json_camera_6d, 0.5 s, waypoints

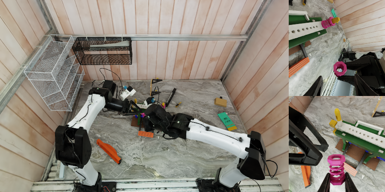R 10 119 771, -43 -1 90, 89 -16 43, 24. L -33 80 778, 90 32 29, 38 -26 -89, 52. Camera 887, 0 -63 -78
{"right": {"position": [0.010, 0.119, 0.771], "rotation": [-0.139, -0.988, -0.073, 0.891, -0.157, 0.426], "gripper": 0.024}, "left": {"position": [-0.033, 0.080, 0.778], "rotation": [0.210, -0.911, 0.356, 0.379, -0.260, -0.888], "gripper": 0.052}}

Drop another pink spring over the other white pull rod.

{"right": {"position": [0.010, 0.119, 0.771], "rotation": [-0.140, -0.987, -0.074, 0.887, -0.159, 0.434], "gripper": 0.000}, "left": {"position": [-0.015, 0.079, 0.783], "rotation": [0.202, -0.920, 0.337, 0.383, -0.243, -0.892], "gripper": 0.052}}
